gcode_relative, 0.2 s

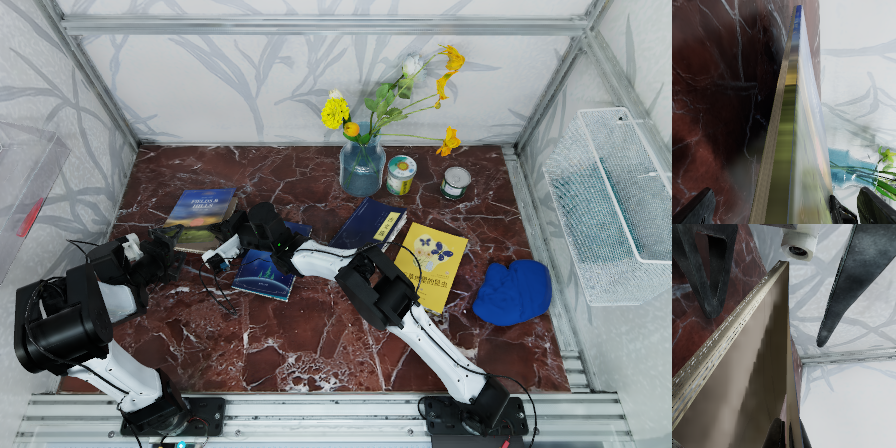R 404 275 87, 30 93 -21, 29 12 95, 2. L 377 355 69, 84 -37 -39, 35 -17 92, 85. Camera -92 -20 921, 52 0 -85, 0 -100 0

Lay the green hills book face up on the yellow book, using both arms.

T1 G91 G1 X0.0 Y0.0 Z0.0 A0.0 B0.0 C0.0 S0.0
T2 G91 G1 X3.9 Y0.0 Z3.7 A-1.6 B-1.4 C-0.6 S66.9
